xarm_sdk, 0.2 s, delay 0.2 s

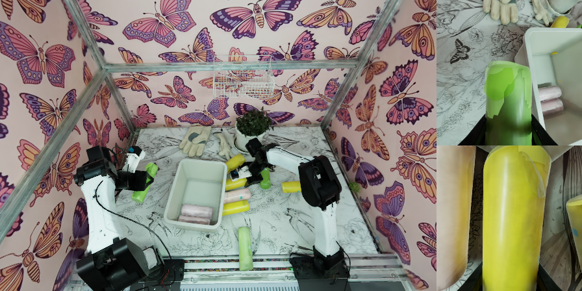R 365 -56 22, -4 38 -92, 94 32 9, 45. L 263 341 221, 45 -36 -81, -29 -92 25, 42. Camera -118 72 883, 63 0 -77, -1 -100 -1
right.set_servo_cartesian([364.7, -56.5, 22.1, 174.4, -21.7, 110.5])
right.set_gripper_position(419)
left.set_servo_cartesian([263.3, 341.2, 221.0, 162.6, -31.4, -7.9])
left.set_gripper_position(389)

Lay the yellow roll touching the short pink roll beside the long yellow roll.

right.set_servo_cartesian([363.2, -60.8, 35.1, 174.4, -21.7, 110.5])
right.set_gripper_position(191)
left.set_servo_cartesian([263.4, 341.1, 221.0, 162.6, -31.4, -8.0])
left.set_gripper_position(189)
